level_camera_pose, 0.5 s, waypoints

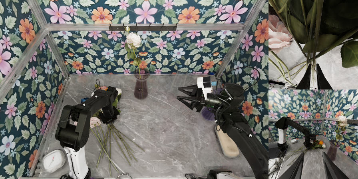R 197 533 412, -95 0 30, 30 1 95, 47. L -138 846 443, 5 100 -5, 82 -1 57, 14. Camera 886, 0 77 63, 100 0 0
R549633353405500530530501595047 L465711361505600495582499557014

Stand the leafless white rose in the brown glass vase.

R549633353405500530530501595046 L466713360504600494582500557014
